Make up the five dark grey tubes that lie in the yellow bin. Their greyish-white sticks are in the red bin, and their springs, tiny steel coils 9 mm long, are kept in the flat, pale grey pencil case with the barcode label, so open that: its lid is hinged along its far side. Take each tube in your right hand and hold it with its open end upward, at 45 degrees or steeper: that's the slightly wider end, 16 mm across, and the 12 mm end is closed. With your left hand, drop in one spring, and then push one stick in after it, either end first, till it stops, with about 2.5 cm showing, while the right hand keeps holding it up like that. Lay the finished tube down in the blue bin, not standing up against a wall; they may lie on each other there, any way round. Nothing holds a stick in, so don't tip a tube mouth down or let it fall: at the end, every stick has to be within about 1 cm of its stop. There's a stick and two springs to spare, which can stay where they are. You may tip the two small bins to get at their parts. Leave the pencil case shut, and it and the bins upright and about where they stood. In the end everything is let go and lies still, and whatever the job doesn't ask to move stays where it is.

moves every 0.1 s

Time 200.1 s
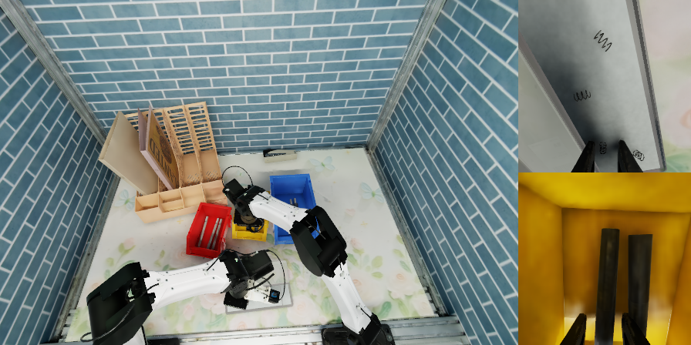C552 R484720366496597524600506494029 L480718301500600502477502403018

hold
hold
R499500500500500500477 L500500500500500501487
R499500500500500500477 L500500500500500501487
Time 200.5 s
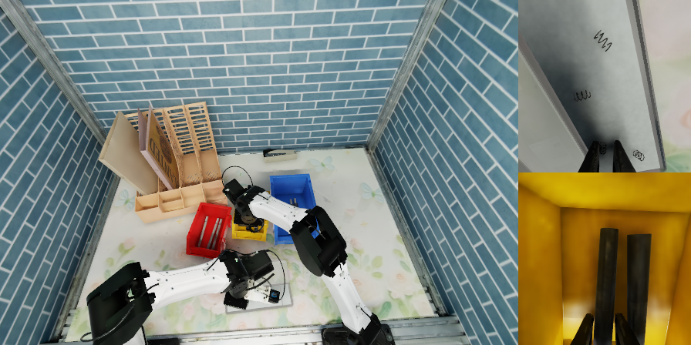C552 R484720366496597524600506493016 L480719301500600502477502403007

R499499500500500500489 L500500501500500500495
R499499500500500500492 L501499502
R499499501500500500492 L501499501
R499499501500500500492
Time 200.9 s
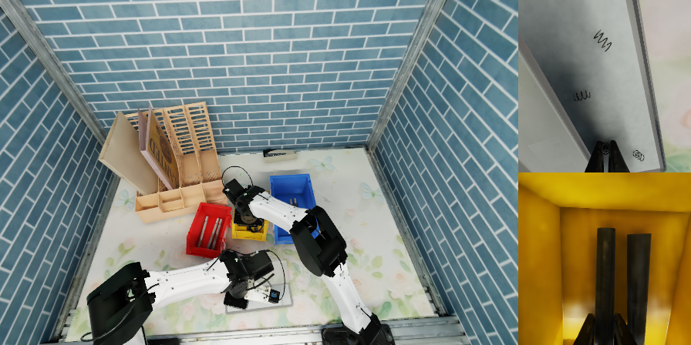C552 R484720366496597524600506493014 L480719301500600502477502403003

hold
hold
hold
R499484500501500501490 L503487502501500499500
R499470500502500502490 L504475502501500497500
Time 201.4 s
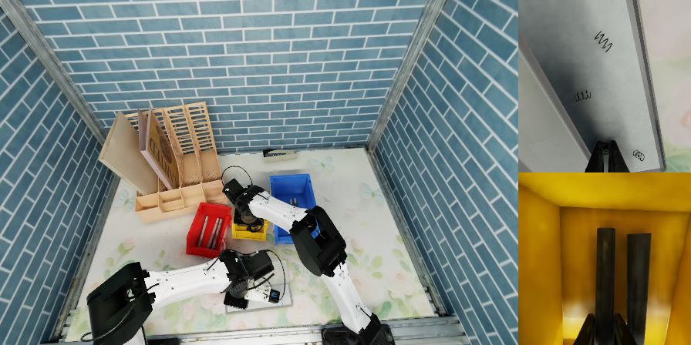C552 R484720366496597524600506493014 L480718302500600502477502403003

R502457495500502503490 L505464504501498494500
R505447491498504504490 L502458504501496491500
R504438486493507508490 L500458506502493485500
R500430483491510513490 L500461508504491480500
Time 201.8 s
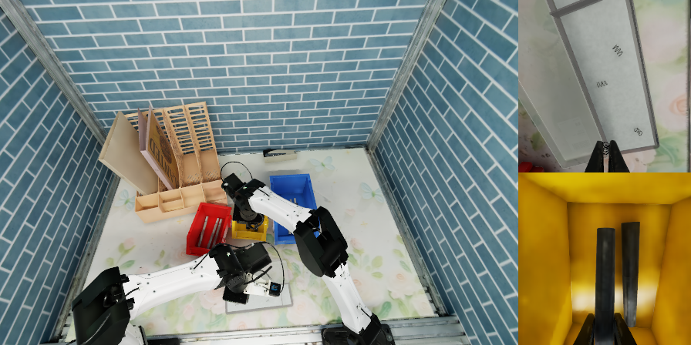C552 R484711364494598518599507490014 L482707304510599505481507402003

R498431482489512517490 L498465509505490477500
R500436479487514518490 L498468508505489476500
R500447474485514519490 L501467511505489475500
R499456470483514519490 L504465514506489473500
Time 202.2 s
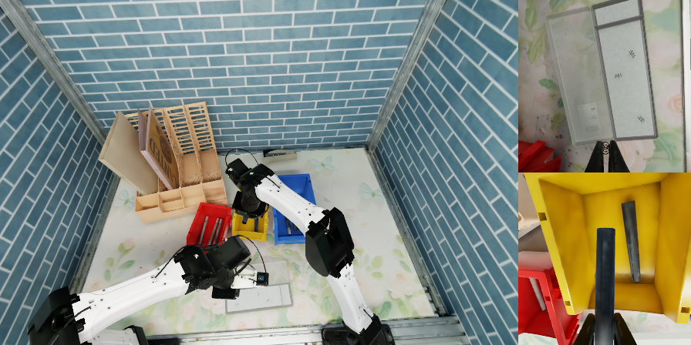C552 R483698360481598506595520476014 L479698306530594513494516401003

R495458471484513520490 L504464515506489473500
R491459473486513522490 L504463515506489472500
R491460474486513522490 L504461516506488472500
R492461475485512521490 L504460517507488472500
